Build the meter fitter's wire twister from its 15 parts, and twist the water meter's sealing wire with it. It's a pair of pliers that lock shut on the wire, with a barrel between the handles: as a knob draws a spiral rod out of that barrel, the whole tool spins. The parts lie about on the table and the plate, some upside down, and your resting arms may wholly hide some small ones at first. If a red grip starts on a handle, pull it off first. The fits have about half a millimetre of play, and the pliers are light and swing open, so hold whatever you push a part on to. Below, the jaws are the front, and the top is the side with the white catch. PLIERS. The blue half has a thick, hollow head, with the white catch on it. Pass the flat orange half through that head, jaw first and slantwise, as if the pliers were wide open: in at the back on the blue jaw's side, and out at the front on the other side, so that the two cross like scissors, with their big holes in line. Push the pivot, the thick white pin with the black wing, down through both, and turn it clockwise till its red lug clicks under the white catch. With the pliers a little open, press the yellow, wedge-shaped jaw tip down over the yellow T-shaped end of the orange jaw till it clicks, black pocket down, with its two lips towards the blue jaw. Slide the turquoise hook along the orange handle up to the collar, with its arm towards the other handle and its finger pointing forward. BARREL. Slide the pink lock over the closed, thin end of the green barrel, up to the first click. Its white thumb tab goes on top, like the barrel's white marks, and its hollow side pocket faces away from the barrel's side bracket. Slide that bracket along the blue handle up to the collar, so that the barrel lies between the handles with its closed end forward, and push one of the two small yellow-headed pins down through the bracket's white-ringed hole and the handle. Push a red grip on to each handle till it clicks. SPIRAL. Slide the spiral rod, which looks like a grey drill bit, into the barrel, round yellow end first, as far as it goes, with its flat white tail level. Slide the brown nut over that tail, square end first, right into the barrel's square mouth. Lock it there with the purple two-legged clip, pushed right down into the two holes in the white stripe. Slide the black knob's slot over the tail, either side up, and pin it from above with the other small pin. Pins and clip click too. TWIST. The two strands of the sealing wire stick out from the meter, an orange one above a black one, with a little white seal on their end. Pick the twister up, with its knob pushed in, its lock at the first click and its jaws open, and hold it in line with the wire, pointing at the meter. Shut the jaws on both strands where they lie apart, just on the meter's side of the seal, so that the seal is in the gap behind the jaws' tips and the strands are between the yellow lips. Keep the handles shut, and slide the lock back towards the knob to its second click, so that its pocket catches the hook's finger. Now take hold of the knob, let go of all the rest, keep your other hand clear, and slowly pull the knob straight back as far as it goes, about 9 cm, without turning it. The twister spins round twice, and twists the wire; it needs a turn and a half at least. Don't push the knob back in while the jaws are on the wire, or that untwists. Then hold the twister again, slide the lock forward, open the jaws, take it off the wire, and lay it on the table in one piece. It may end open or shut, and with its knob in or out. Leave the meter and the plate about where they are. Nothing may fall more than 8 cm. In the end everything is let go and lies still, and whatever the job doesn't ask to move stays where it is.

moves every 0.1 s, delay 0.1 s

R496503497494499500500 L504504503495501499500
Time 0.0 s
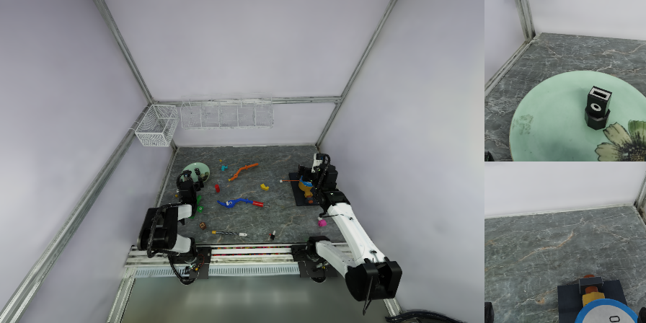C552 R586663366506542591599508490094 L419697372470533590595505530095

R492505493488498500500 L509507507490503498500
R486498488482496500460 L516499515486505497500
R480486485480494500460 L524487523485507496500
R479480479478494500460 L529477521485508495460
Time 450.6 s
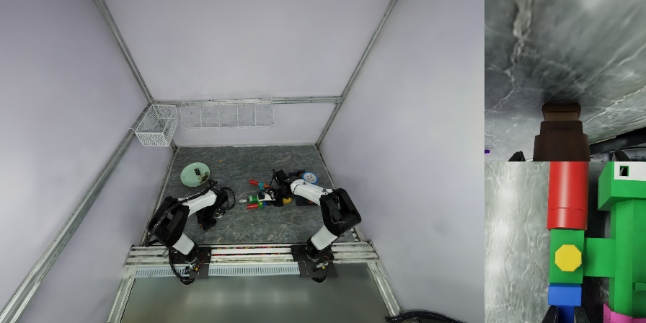C552 R535715339450587493487500599012 L444715306459586469558499419055

L501502504503501497500
L501502503503501498500
L501502503503501498500
L501501503502500498500
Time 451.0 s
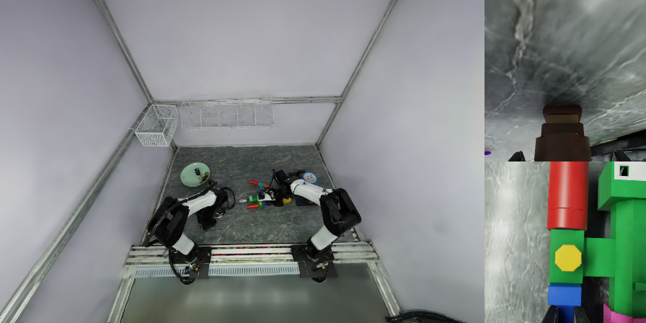C552 R535715339450587493487500599012 L444715306459586470558499418055

L501501502
hold
hold
hold
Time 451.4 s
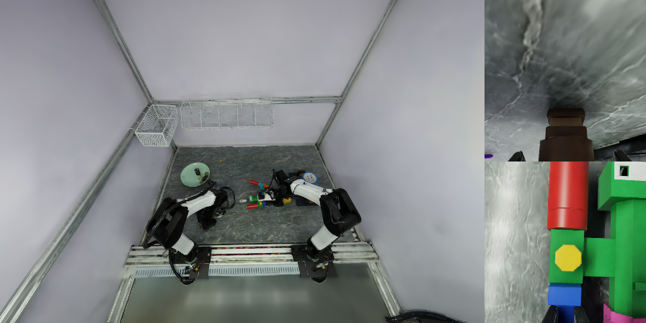C552 R535715339450587493487500599012 L445716307460587472557500418055

hold
R499500501502500501490 L500500500500500500460
R499501502504500501490 L500500500500500500460
R500501502503500501490 L499489498499500500465
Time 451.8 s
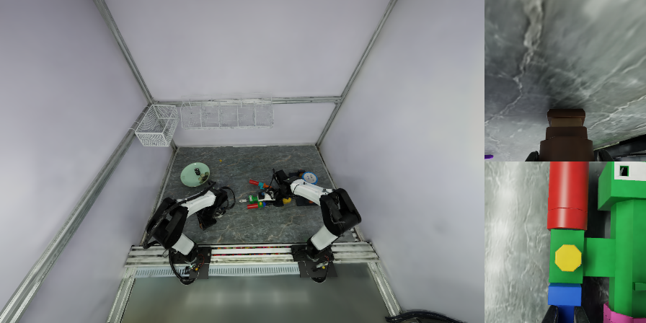C552 R534715339450586494487499599012 L445716307460587472557500418030

R501501499 L499479497498500500470
R501501497 L504470498498499496470
R502501497 L510464501499499492470
R502501496 L518472502499498484490
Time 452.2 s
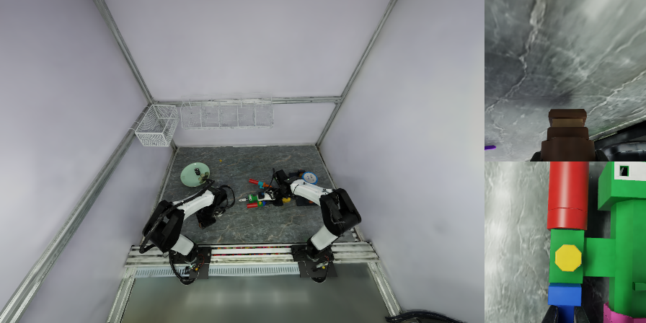C552 R534716340449586496487497599012 L446710308463589473558499418030

R502500497 L524480502498498479490
R501498499 L527487503498499476490
R500497501 L530489506500500474490
R500497501 L533489510503501472490
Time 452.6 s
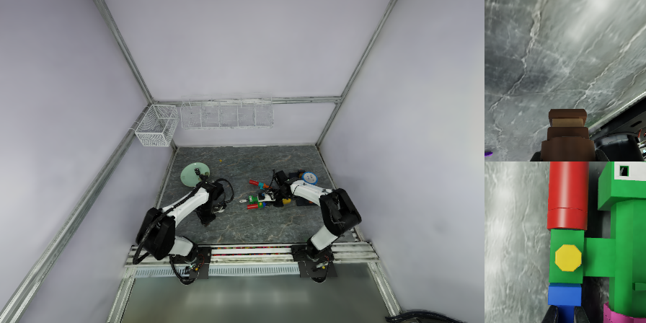C552 R535716339450586495487498599012 L450705309482594472559488420030

L535489514506501471490
L536489518508502470490
L537489521509503470490
L537490523511504470490
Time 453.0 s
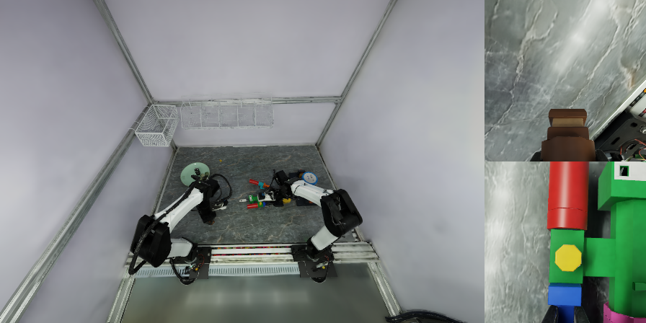C552 R535716339449586496487497599012 L457703311506597477555478419030

L537492525512505470490
L536494526513506470490
L535496527513507470490
L535496529514508470490
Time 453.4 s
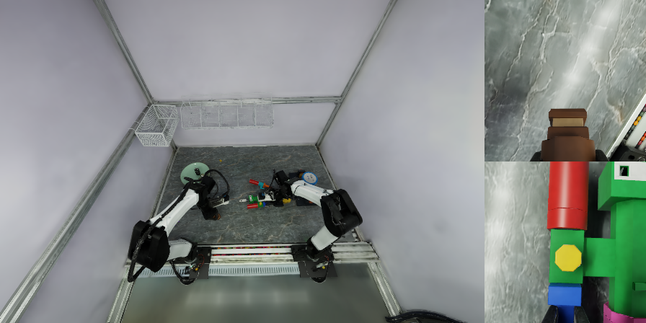C552 R535716339449586496487497599012 L464702317528595486547473416030

L535496532516508470490
L534497535518509470490
L532498536519509471490
L530498538520510471490
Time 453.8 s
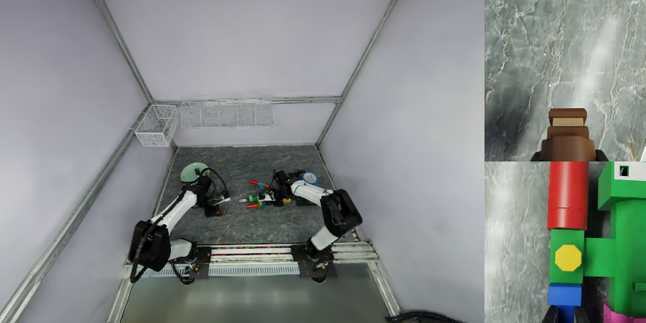C552 R535716339449586496487497599012 L469704323549587495537474411030

L529499539520510471490
L527499539522510472490
L525499538523511472490
L522499537524511472490
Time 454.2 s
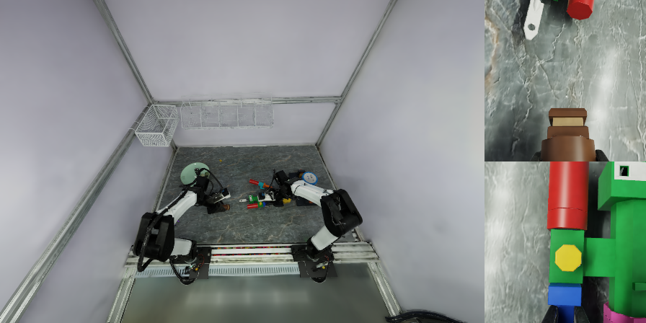C552 R535716339449586496487497599012 L473708331566575502527480406030

L519499536525511472490
L518501530523509475490
L517501525521508479490
L516496520518507483490
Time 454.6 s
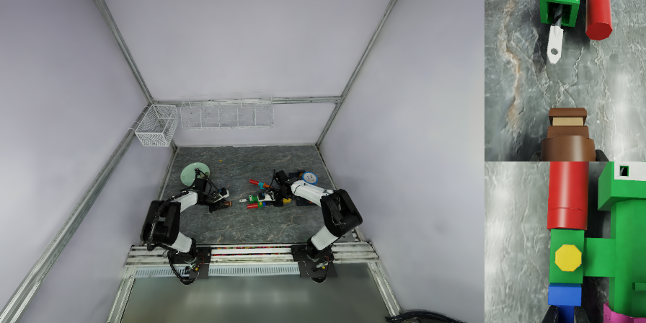C552 R535716339449586496487497599012 L476714337578562508519488403030

L516494517514505487490
L516494514511504490490
L516496510508503491490
L515498507505503492490
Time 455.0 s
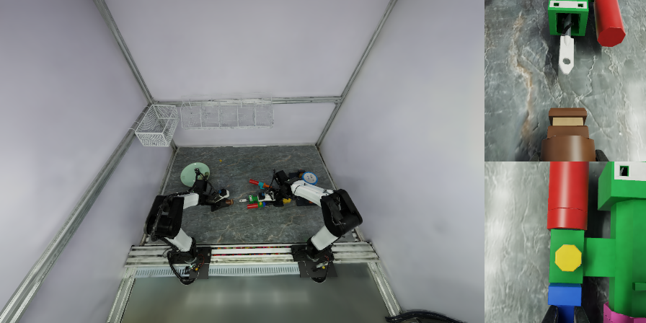C552 R535716339449586496487497599012 L477716341581557512518496402030

L516498505503503493490
L517496504503504493490
L517495503503504493490
L516495502502503494490
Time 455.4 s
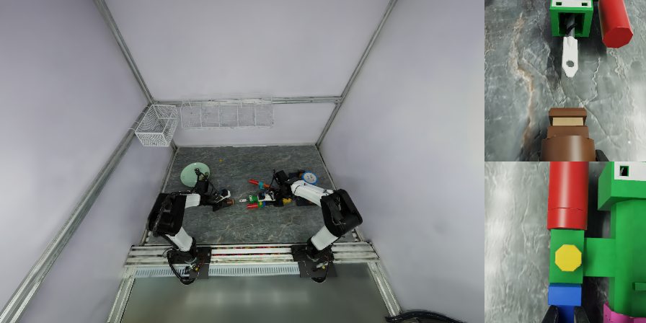C552 R535716339449586496487497599012 L479717341582556512517496402030

L513494502502503494490
L511494503502503494490
L509494504503503494490
L509494503503503495490
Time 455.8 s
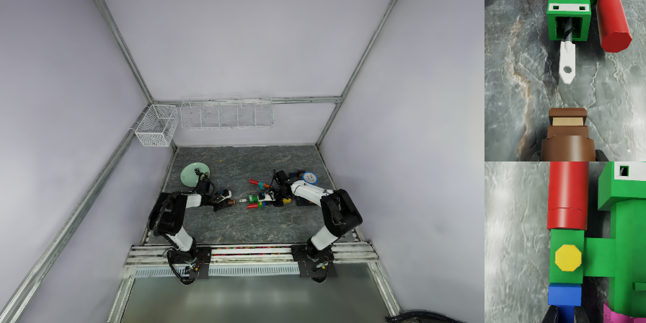C552 R535716339449586496487497599012 L480718341582556511517496402030

L509493503503503495490
L509493502502503495490
L506494502502502496490
L504495502501501497490
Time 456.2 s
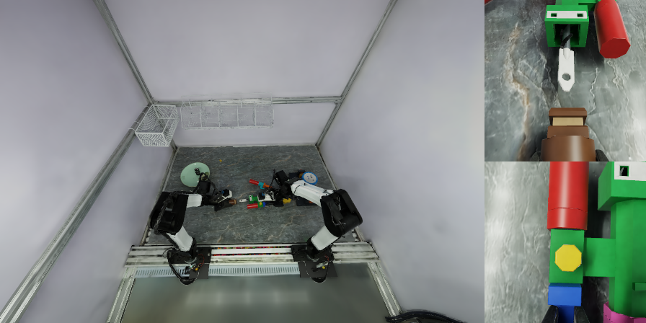C552 R535716339449586496487497599012 L482717341584553511515496401030

L502496503
L501498502
L500499502
hold
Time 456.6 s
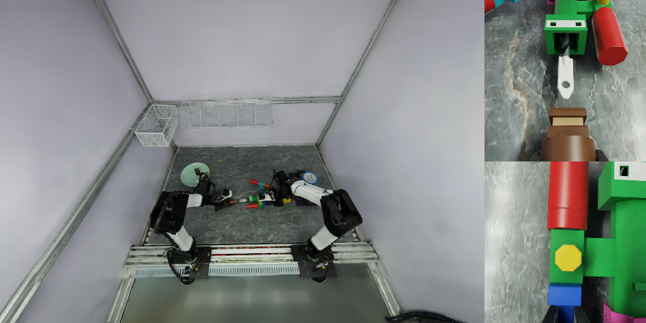C552 R535716339449586496487497599012 L482716341585552511514497401030

hold
hold
hold
hold
hold
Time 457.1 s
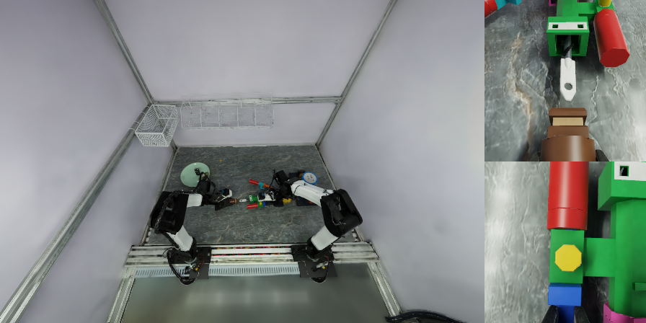C552 R535716339449586496487497599012 L483716342585551511514497401030

hold
L500502500
L500503500
L501505500500500502490
L502505500
L502505500
L501505501
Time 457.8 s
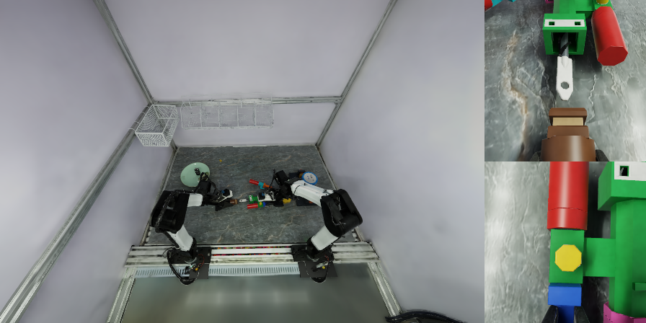C552 R535716339449586496487497599012 L483717341585552509513496401030

L500504501
L499504501
L499504501
L498505500
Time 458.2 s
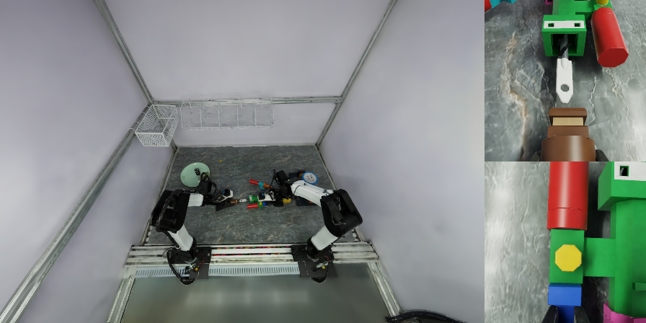C552 R535716339449586496487497599012 L484717341585551510513497401030

L498504500500499503490
L498504500
L499504499
L499503499
